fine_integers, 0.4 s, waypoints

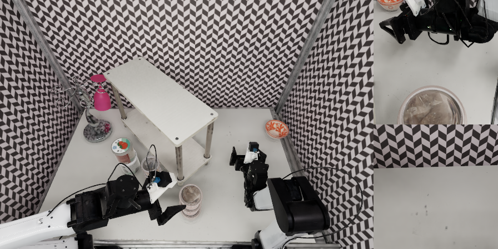R 377 -297 127, 98 -3 -18, -4 -100 0, 90. L 136 -12 263, 35 -84 -41, -92 -39 0, 89. Camera -107 -48 883, 64 0 -77, 0 -100 -1
37721,-29650,12680,23966,-476,19996,9040,13619,-1187,26310,18553,-12264,12004,8946

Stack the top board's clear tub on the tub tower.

done
